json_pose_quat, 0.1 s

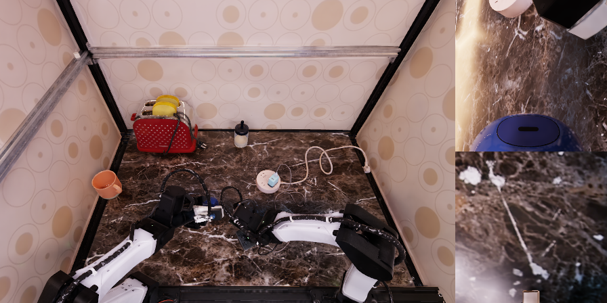R 205 -13 17, 30 16 -94, 49 -87 1, 23. L 268 127 126, 58 -59 -56, -74 -9 -67, 55. Camera -124 62 885, 64 0 -77, 0 -100 1
{"right": {"position": [0.205, -0.013, 0.017], "rotation": [0.038, -0.953, -0.249, -0.166], "gripper": 0.023}, "left": {"position": [0.268, 0.127, 0.126], "rotation": [0.035, -0.572, 0.673, -0.467], "gripper": 0.055}}

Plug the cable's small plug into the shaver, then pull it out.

{"right": {"position": [0.204, -0.014, 0.014], "rotation": [0.038, -0.953, -0.250, -0.166], "gripper": 0.024}, "left": {"position": [0.269, 0.127, 0.126], "gripper": 0.014}}
